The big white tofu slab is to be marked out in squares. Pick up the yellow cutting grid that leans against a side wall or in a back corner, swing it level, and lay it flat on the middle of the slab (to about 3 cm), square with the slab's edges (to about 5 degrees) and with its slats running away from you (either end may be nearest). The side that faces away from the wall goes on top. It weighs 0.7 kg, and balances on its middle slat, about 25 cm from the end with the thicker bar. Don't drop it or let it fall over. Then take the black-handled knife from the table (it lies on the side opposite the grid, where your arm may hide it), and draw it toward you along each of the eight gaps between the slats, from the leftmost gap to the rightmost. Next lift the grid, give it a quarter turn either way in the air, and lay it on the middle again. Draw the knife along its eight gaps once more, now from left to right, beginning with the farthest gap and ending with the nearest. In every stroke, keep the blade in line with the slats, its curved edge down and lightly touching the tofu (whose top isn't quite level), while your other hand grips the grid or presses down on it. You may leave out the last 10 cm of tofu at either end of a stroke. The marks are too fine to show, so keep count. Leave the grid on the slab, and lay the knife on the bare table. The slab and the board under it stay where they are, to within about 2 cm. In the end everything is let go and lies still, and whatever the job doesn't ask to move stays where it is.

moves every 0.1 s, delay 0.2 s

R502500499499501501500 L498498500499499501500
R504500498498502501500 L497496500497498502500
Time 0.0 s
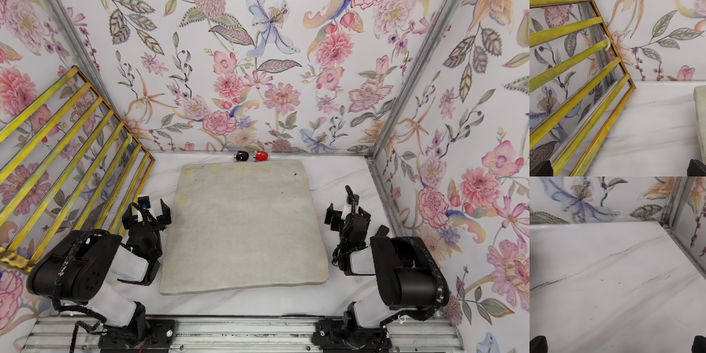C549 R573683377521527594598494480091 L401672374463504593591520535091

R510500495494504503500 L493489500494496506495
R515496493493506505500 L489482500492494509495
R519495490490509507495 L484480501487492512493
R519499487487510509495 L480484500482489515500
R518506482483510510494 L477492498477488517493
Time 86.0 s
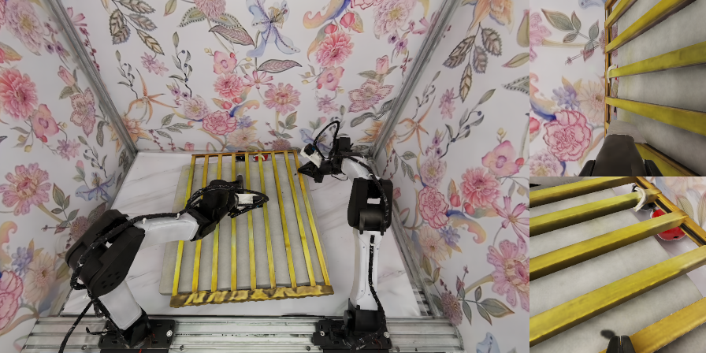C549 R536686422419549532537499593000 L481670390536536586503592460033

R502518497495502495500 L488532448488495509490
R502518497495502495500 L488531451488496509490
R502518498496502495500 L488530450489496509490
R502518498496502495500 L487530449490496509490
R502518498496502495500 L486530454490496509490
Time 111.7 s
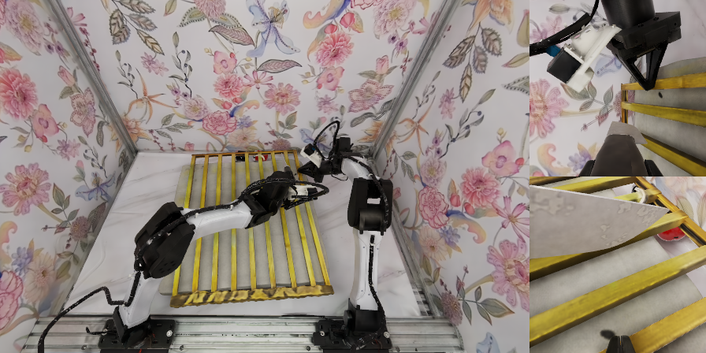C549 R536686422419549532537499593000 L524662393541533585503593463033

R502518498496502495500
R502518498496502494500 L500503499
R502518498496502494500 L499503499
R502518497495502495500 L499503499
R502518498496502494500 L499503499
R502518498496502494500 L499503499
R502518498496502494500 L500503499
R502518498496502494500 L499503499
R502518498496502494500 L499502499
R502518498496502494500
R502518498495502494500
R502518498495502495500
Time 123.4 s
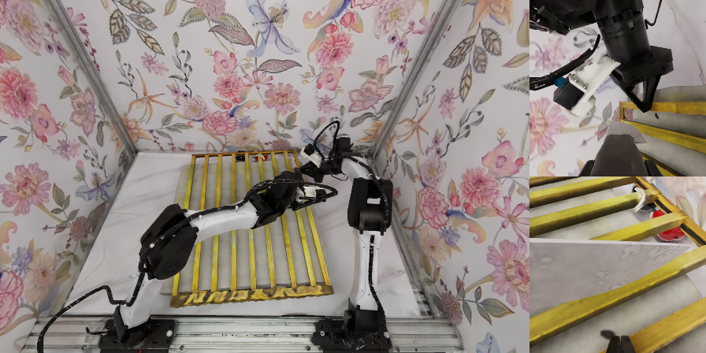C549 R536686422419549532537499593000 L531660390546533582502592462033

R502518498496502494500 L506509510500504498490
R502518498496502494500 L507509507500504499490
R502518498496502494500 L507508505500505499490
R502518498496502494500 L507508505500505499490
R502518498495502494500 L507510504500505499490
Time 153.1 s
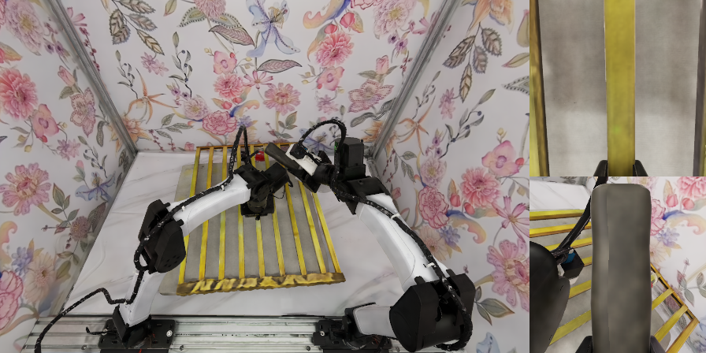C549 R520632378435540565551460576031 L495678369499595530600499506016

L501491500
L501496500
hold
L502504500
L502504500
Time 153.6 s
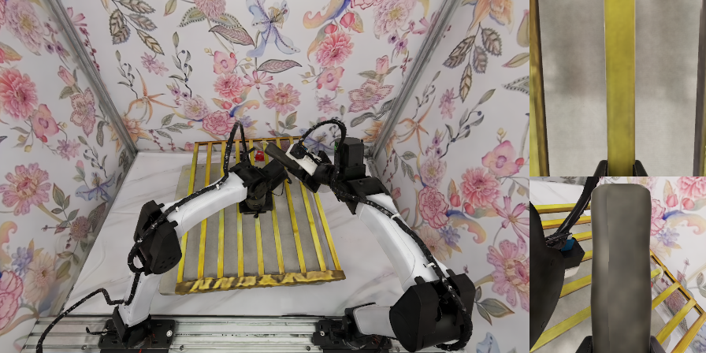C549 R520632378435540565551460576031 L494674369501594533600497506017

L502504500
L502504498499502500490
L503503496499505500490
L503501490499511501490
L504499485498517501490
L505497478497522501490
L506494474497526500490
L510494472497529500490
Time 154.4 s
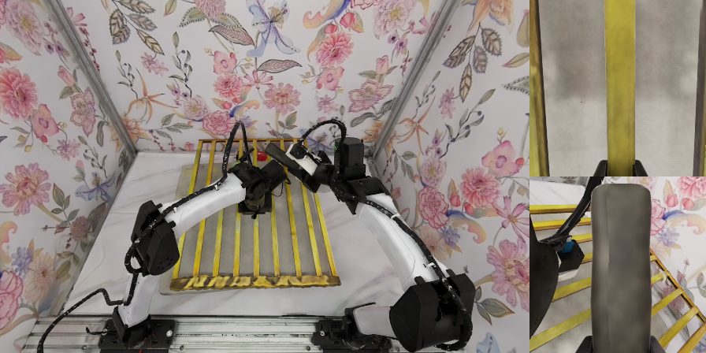C549 R520632378435540565551460576031 L493673368502594533600500496016

L511495471497530500490
L513497469497531500490
L513500467497530500490
L509505465499530500490
L507510464501530500490
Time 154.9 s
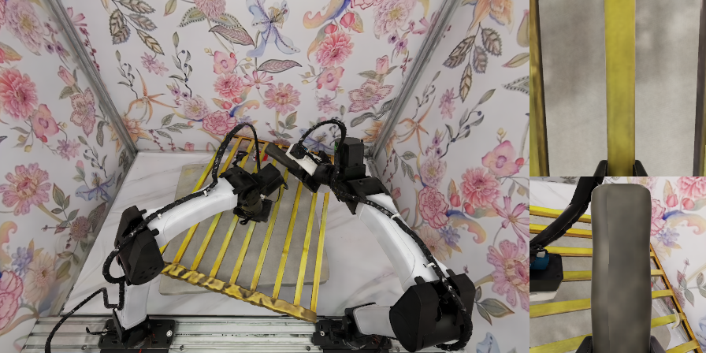C549 R520632378435540565551460576031 L494670359509595531594501467016

L500513484501530499490
L495513505500530499490
L495510525500530498490
L492507536500529497490
L493503537501530497490
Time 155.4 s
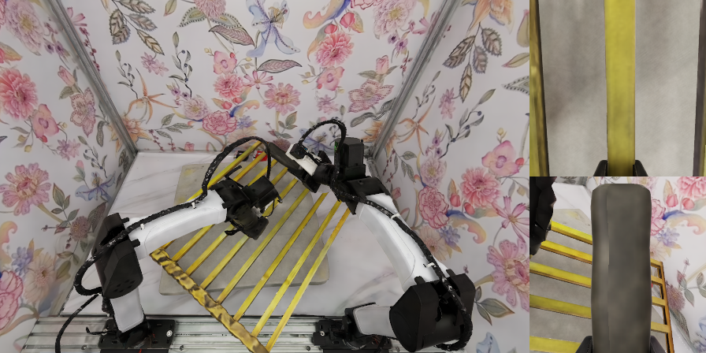C549 R520632378435540565551460576031 L491672352516595525575505434016

L497502534500532497490
L502500535500534496490
L504500537499535495490
L501503537498534495490
L497505536498533496490
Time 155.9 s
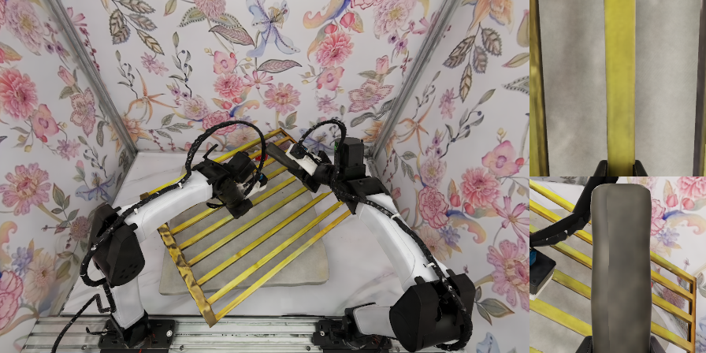C549 R520632378435540565551460576031 L483669367522594525556509418016

L500507524497527496490
L494513516494528496490
L489518510492528496490
L494518505491524495490
L495522493491519495490
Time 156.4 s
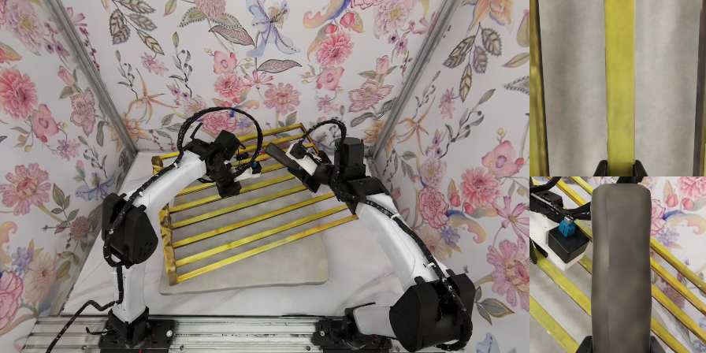C549 R520632378435540565551460576031 L477667382527594520530512405016

L501522481491515494490
L505522474490513493490
L505518472491511492490
L506507478494508491490
L507498484497506489490
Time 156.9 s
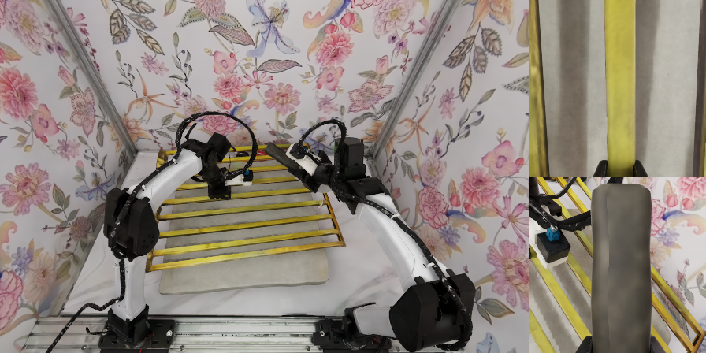C549 R520632378435540565551460576031 L469677380524597506511504401016

L509495488498505488490
L509498489497504489490
L509502487495504490490
L509504485494504490490
L508505483494504490490
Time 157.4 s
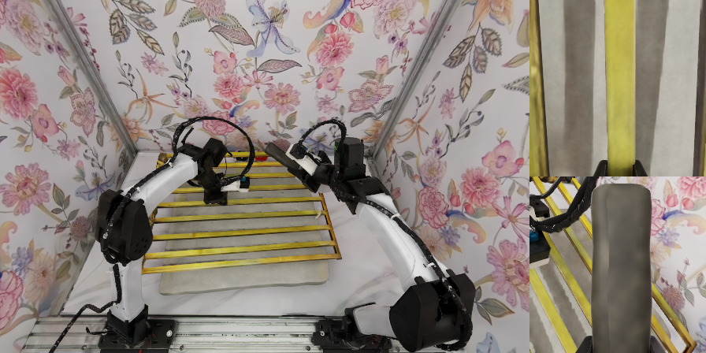C549 R520632378435540565551460576031 L467676377525597507508505400016

L509503485494503490490
L511500489495503490490
L513498492495502490490
L513498491495502490490
L512498491495502490490
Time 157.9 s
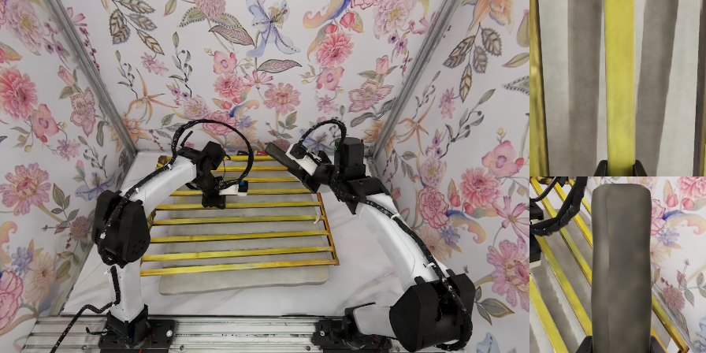C549 R520632378435540565551460576031 L466678375525597505506504400016

L512498491495502490490
L512498491495502490490
L511498492496502492490
L509498493497502493490
L507499495498501495490
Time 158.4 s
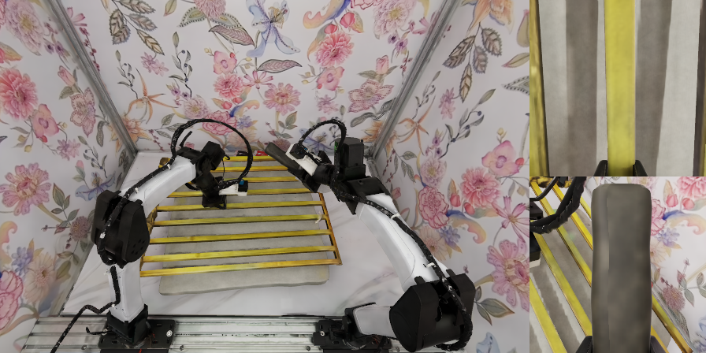C549 R520632378435540565551460576031 L467678374529596503506502400016

L505499497498501497490
L503499499
hold
hold
hold
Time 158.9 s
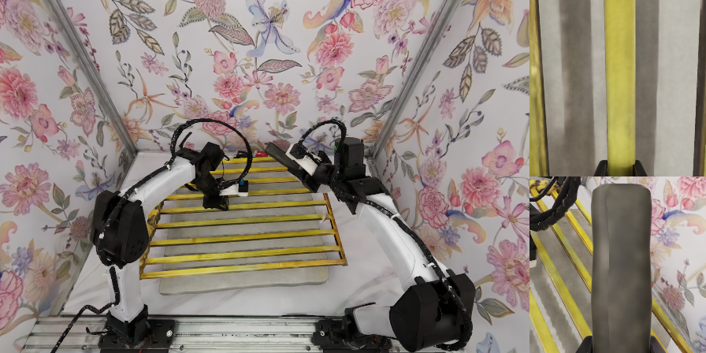C549 R520632378435540565551460576031 L469678372533594500504499400016

hold
L500503504501500500490
L500507507
L499512510503500500490
L499518513503500500490
L499524512
L498529508
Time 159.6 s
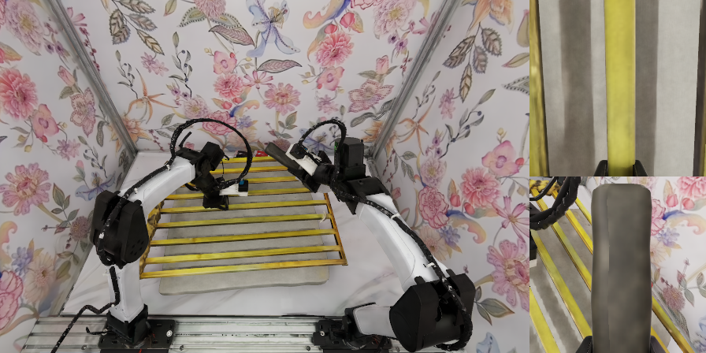C549 R520632378435540565551460576031 L469677373534594502504500400016

L498528504
L498529502
L499528503
L499529503
L499527502
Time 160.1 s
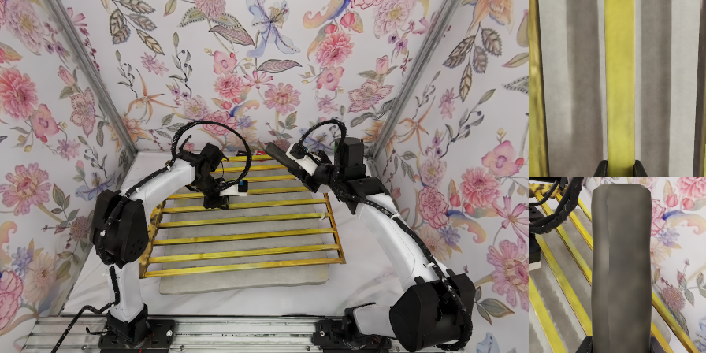C549 R520632378435540565551460576031 L469680375535593504504503400016

L498527502
L498528501
L498529501
L498528501
L498524501
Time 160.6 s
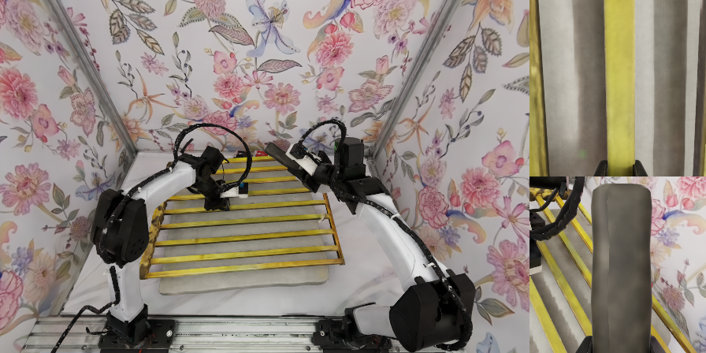C549 R520632378435540565551460576031 L469683376535593505504504400017

L498522501
L498520501
L498520500
L498520500
L497518500498499502490
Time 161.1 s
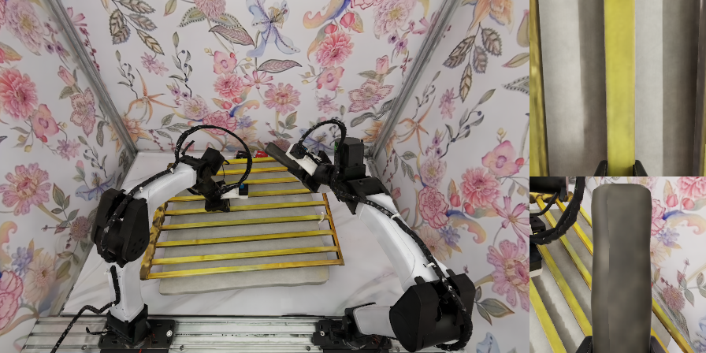C549 R520632378435540565551460576031 L469685376536593505504504400017

L498512500
L498507501
L499505502
L499505502
L499505502501500502523
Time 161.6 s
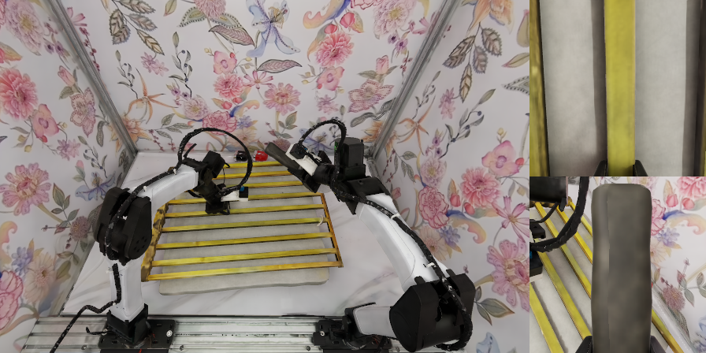C549 R520632378435540565551460576031 L469688375535594502504501400016

L499505502501500502523
L499504501501500502519
L495505493497500503500
L495505491496500503500
L496504491496500503500
R500499501500501500490 L494495491496500502500
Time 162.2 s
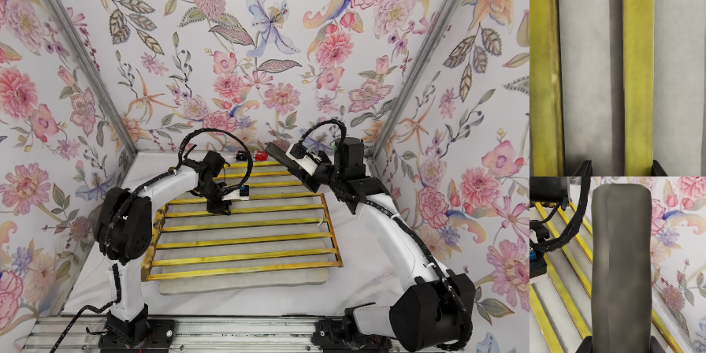C549 R520632378435540565551460576031 L470689378536593507504506400038

R501498502501502500490 L492488491496500502500
R502498504503504499490 L489473492496499501507
R502497506504506499490 L486458496498497499507
R502496507505506499490 L487453499499497498505
R499497508507509499490 L490454498496491496500
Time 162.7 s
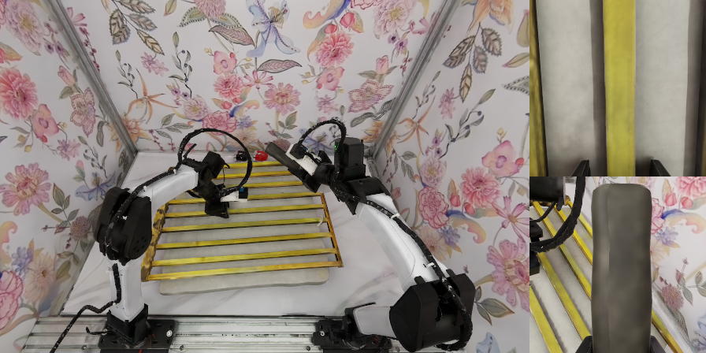C549 R521632379436540566552459575031 L467688375533594502504501400043

R495497507509512498490 L496456495491486493500
R491500506510513498490 L500460494487482491500
R491498505511513498490 L502461493485479489500
R493495507512514498490 L502466493483477489505
R493493507512514498490 L503471492481476489505
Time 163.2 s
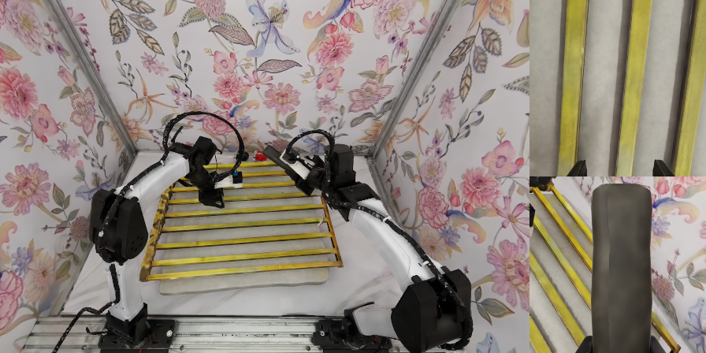C549 R518638381445541573556453569031 L465674378536593503517497402045

R493492507513514499490 L504473493480476489505
R493493507513514499490 L504475494479476489500
R493495507513515500490 L504476495479476489500
R493496507512515500490 L504476495479476489500
R493498507512515500490 L504475495479476489500
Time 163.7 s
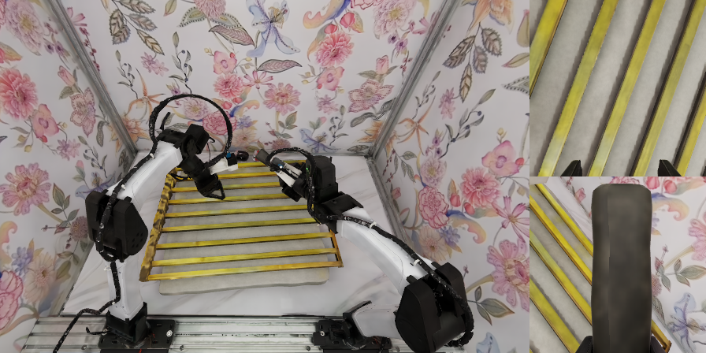C549 R513642381455537582559443558031 L465662378545589500541478412052

R494500507511515500490 L504474496479476489500
R494501506511515500490 L504473496479476489505
R494500505512515500490 L505474497480476489505
R493499505512515500490 L505474497480476488505
R494498504512515500490 L506474497480476488500
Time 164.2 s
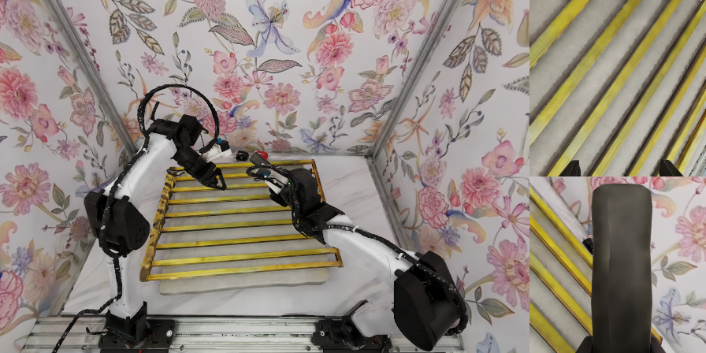C549 R508647382469530590562434543031 L466652378555583497562457435056

R494496504512516499490 L506474499480476488500
R494496502512516499490 L507475500480476488500
R492496501512516499490 L509477502480477488500
R491496500512516499490 L511479503480477488500
R488497498512515500490 L513481506481476488505
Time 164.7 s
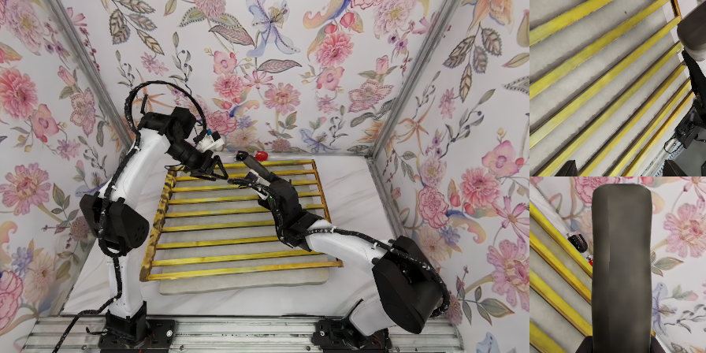C549 R503650382480523595563428530031 L467645379564577499570441460059

R486496497512514501490 L514485508482477489505
R490491498511512503490 L512488508487483491500
R492488498510510504490 L512491507490487492500
R493485498509508505490 L512493506492489493500
R491485497508506505490 L512494506493491493500
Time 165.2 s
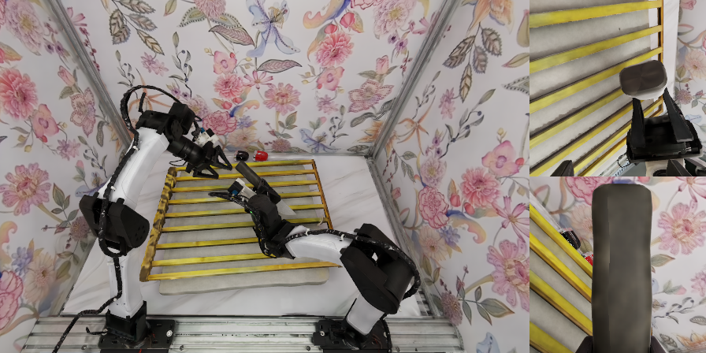C549 R496656381492516598561423518031 L470641381570572502571431491063

R490487497507505505490 L511494504494493494500
R492488498506504505490 L510491502496495494500
R493489499505503504490 L509493501497496495500
R493491499504502503490 L508494501498497496500
R492492499503501502490 L508494501498498496500
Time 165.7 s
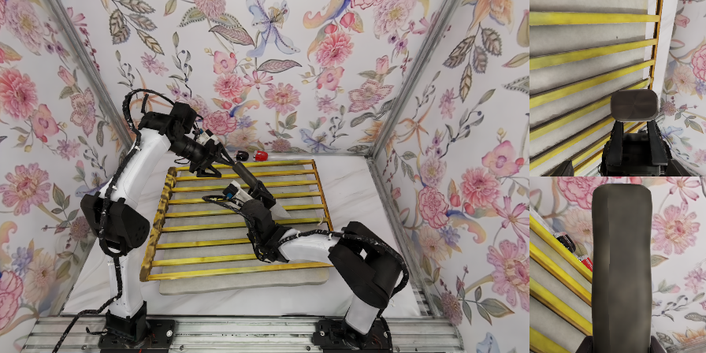C549 R493657380495511599563423512031 L472641383572570505569428504063

R491494498502500502490 L507492500499498496500
R492492499 L506492500499499496500
R493491499502501502490 L506492500500499496500
R494491500502501502490 L505493499500500496500
R495492500502501502490 L505493499500500497500
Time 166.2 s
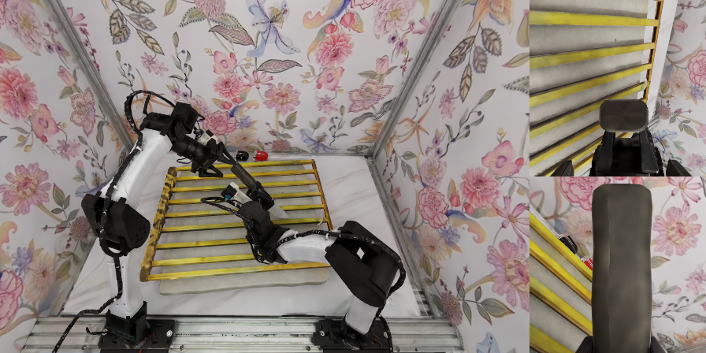C549 R492657380495511599562423512031 L473641384572569505569428509063

R495493499 L505493498500501497500
R496493499 L504493498501501497500
R497494499 L503493498
R499495500 L501494499
R500497501 L500496499
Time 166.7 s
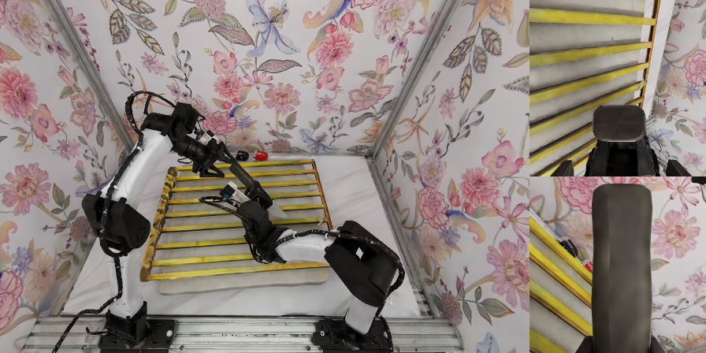C549 R490656380494510599563423512031 L474641384574568505567426509063

R501498501 L500496499
L499497499
L499497499
L499497499
L499498499
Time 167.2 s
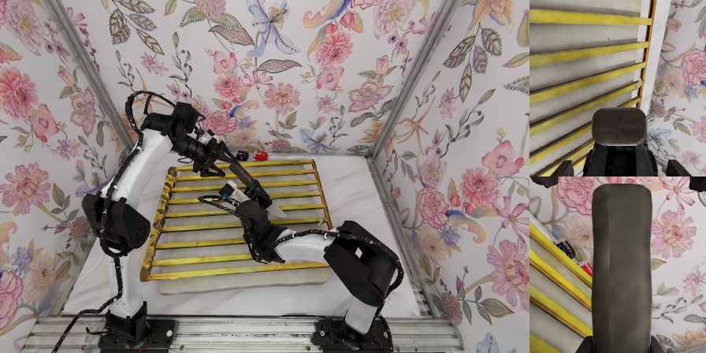C549 R490655380495509599564423510031 L474640384574567505566426509063

hold
hold
hold
L500502500
hold
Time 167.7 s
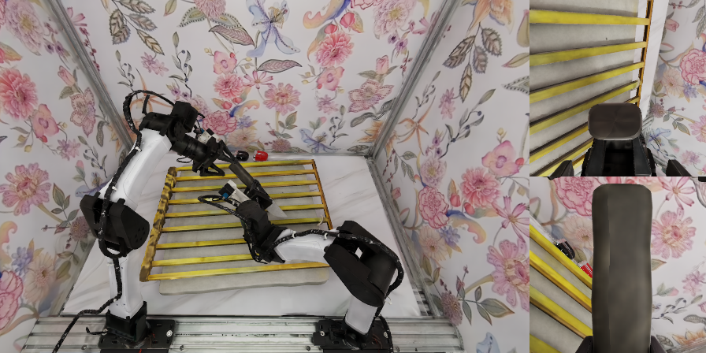C549 R490655380495509599564424510031 L474639384575566505566425508063

hold
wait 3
L504505501
L509509501499501501500
L516515501
L519517502499501501500
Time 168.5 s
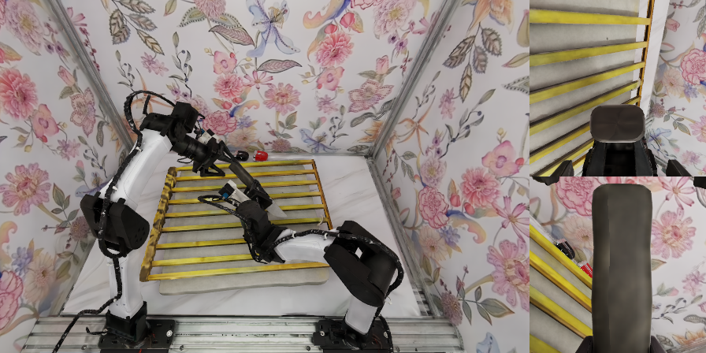C549 R490655380495509599564424510031 L475640383574567505566425508063

L516519504
L513516506499499501494
L511514508500498501494
L510515507
L507514507
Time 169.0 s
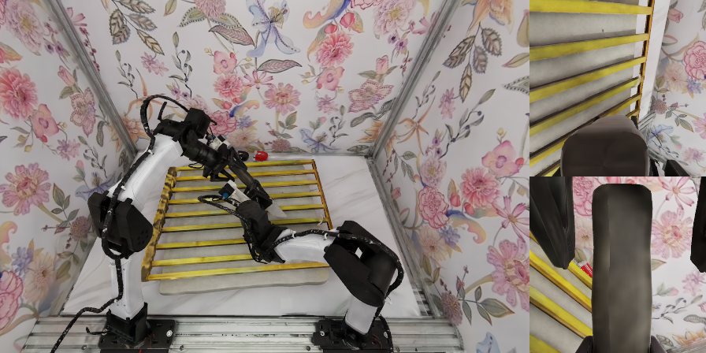C549 R490655380495509599564424510031 L481645382575566501566425507060

L507512506
L506510506
L506510506
L506511505
L504509505
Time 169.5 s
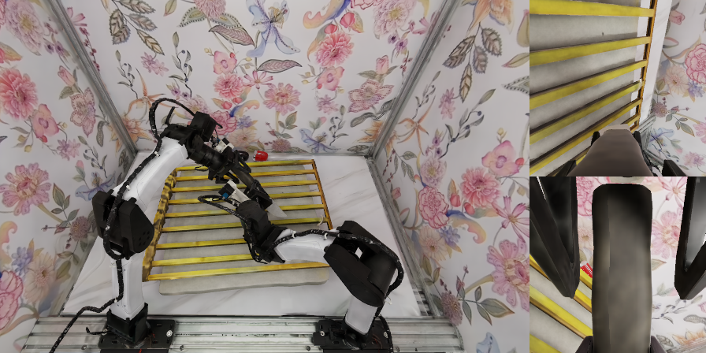C549 R490655380495509599564424510031 L485648383575566502566425508058

L502508505
L500505505
L499505505
L499506504
L499506504
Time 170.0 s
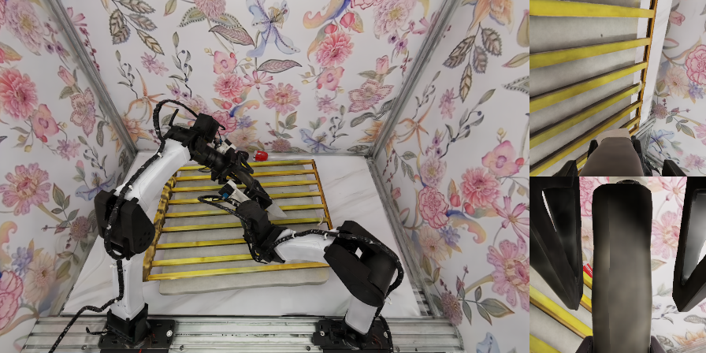C549 R490655380495509599564424510031 L486649383575566502566425508058

L499505503
L499505502
L500505502
L500504501
L500504501
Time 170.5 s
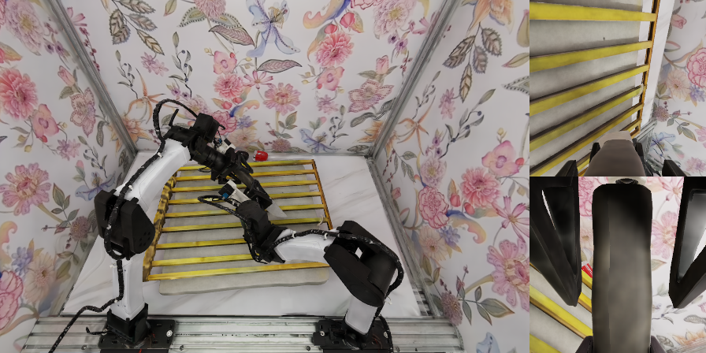C549 R490655380495509599564424510031 L486649384574567503566426508058

L500504501
L500503501
L500503501
L501503500
L501503500
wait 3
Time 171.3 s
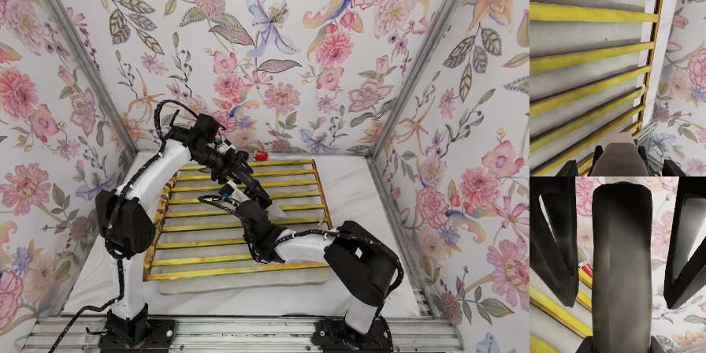C549 R490655380495509599564424510031 L486650384574567503567426509058

L500500500500501500460
L500500500500501500460
L500500500500501500461
L500499500500500500468
L500499500500500500468
L500499500500500500468
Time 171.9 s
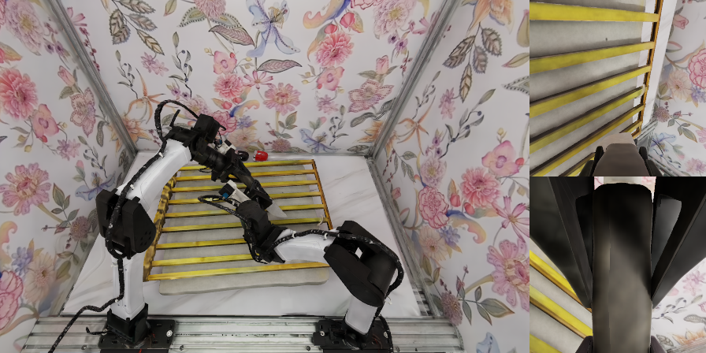C549 R490655380495509599564424510031 L486651384574567503567426509033

hold
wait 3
R500500500500500500525
R500500500500500500525
R500500500500500500522
L500496500
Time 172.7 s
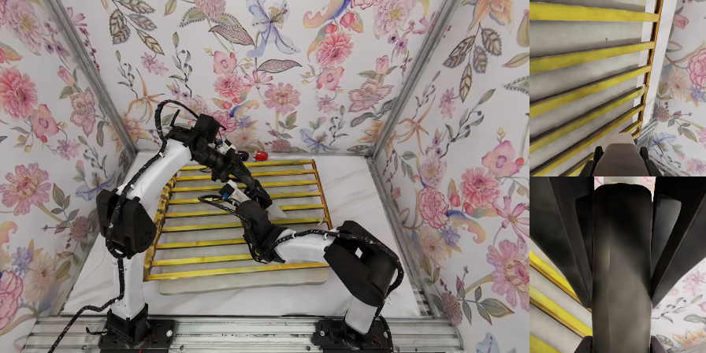C549 R490655380495509599564424510043 L486651384574567502567426509033

L501494500
L501494500
L501494499
R501500492 L501494500
R501500484 L501494500
R502499470500500500508 L501493500502501497490
R503498460500501500508 L502492501502502496490
R505498465 L503492500502502496490
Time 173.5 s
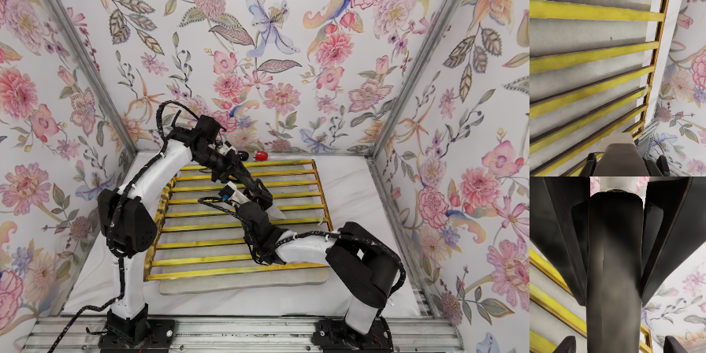C549 R490655377494509599564423511056 L486652384573568502568427510033

R508503477497502500500 L493488510504501493490
R511510488494501500500 L483484520506500491490
R511515491492500500500 L476482527507499489490
R510519496491498500490 L469485531507497490490
R509521502489496500490 L467492530506497491490
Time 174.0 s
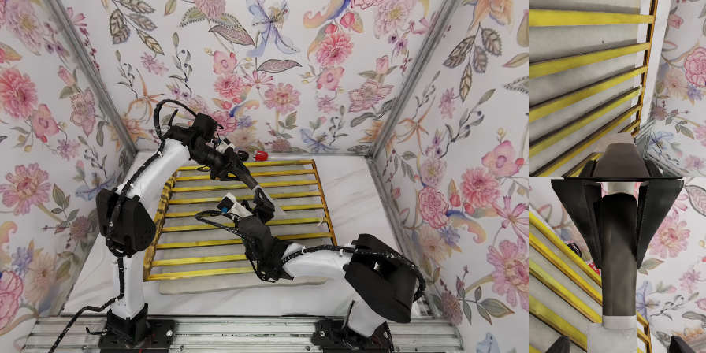C549 R491653366492509599564424512062 L484649387577564504564423507033

R509523506488495499494 L467498527505497491490
R508520505490497499500 L478502520503499493490
R509520507488496500493 L476504518503499494490
R511521508486496500493 L473508517503498494490
R515522512484496500500 L465509520504497493490
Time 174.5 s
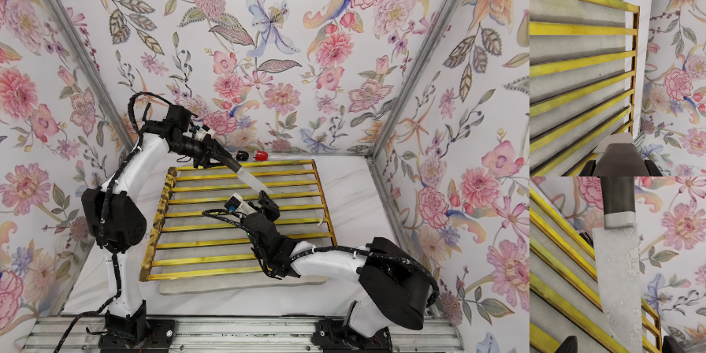C549 R494656367487518597564427522051 L470643397582556515556417503033

R511517509487497501500 L470510517502497495490
R510515508486495502492 L469507516503496495490
R511513510485495503492 L470505515504497494490
R517510514484495504500 L465507516505496493490
R510505510488496504500 L471506512503497495490
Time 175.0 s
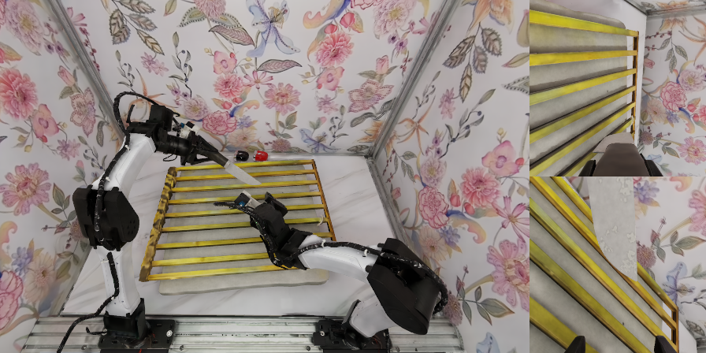C549 R500663371484533593563431536041 L458644404583551523552415502033

R511507507486495504493 L469505513504495495490
R514509507484494503493 L469502513505495494490
R519508508483494504500 L467504514505495493490
R526507508482494504493 L460501516505493493490
R525508504480492504493 L458498517507492493490
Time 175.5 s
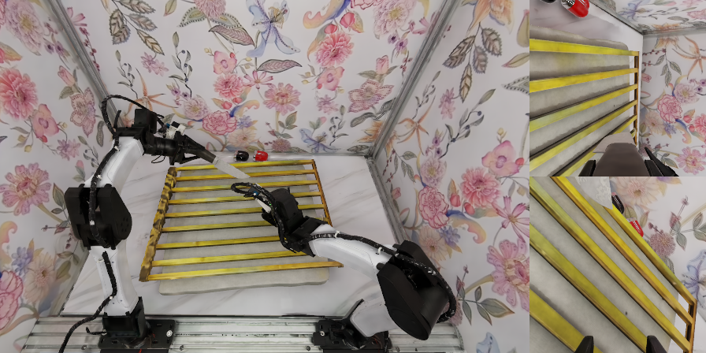C549 R508665376479547586564440548032 L446647410583546531548412502033

R522509502481491504500 L464500515505493493490
R525510499480489504494 L464503514505493493490
R527512495479488504494 L463503515505492493490
R524511494482488503500 L468505514505493494490
R525511492482487504493 L466508514504492494490
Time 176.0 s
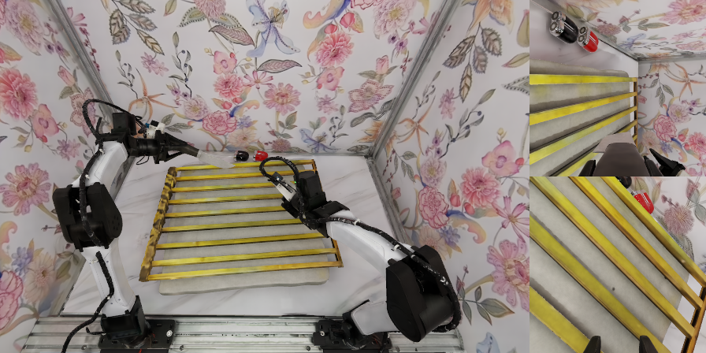C549 R522667380473561574566455561022 L430647416581539544543410500033

R526514490480486505493 L465509514505492495490
R524515491481487504500 L469510513504493495490
R526519491480487505495 L466516512504493496490
R524522488479486505495 L467520511504493497490
R525522488479486506500 L468526510503493497490
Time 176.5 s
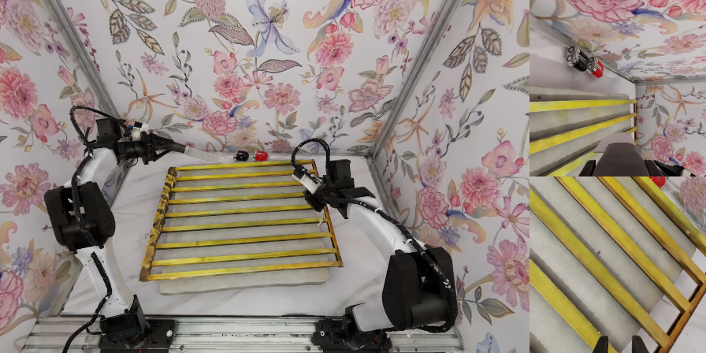C549 R538668381463572559562472573011 L416648421576532557539408499033

R515517488484489505500 L477524508501495498490
R509517486485490504500 L480523506501496498490
R506516487486491504500 L483521505501497499490
R508515491487492504500 L482522503500497499490
R510515492487494503500 L482522503499497499490
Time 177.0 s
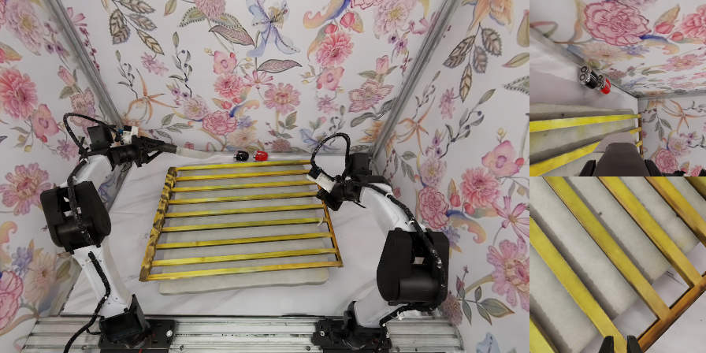C549 R547672380457578545557485581007 L408653424573529562539408498033

R508514491488495503500 L484522502499497499490
R504512491489495503500 L487522501
R504511492490496504493 L489522500498498499490
R504511492490497504493 L490521500497498498490
R504511493490497504500 L490521499496498498490
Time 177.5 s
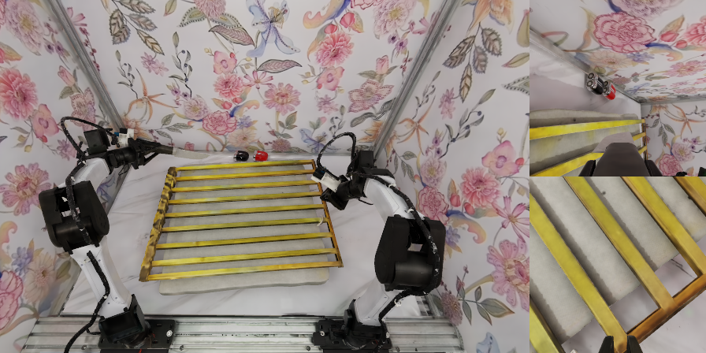C549 R551675380454581537553491584004 L404655424571528565539408497033

R503511493490497504500 L490521498496498498490
R501509492491497504500 L492520499496498498490
R499508492492498504500 L493520499496499498490
R497506491493498504500 L494518500497499498490
R497505493494499504500 L494517500497499498490
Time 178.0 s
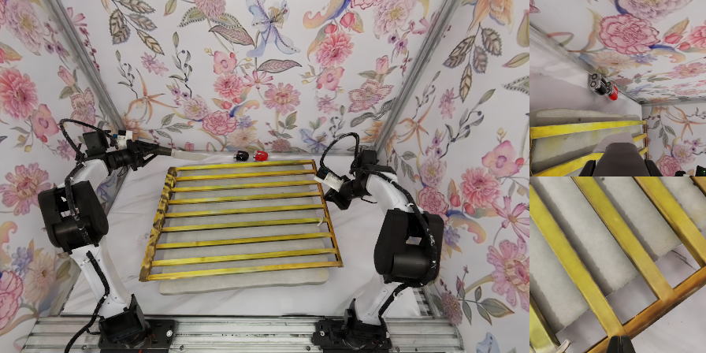C549 R554676380453582533551495586000 L402657424570529565539408499033

R497505493494499504500 L494517500497499499490
R497505494494499504500 L494516500497499499490
R497505494494499503500 L495515499
R498504496496500502500 L497510499
R499502497 L499503499
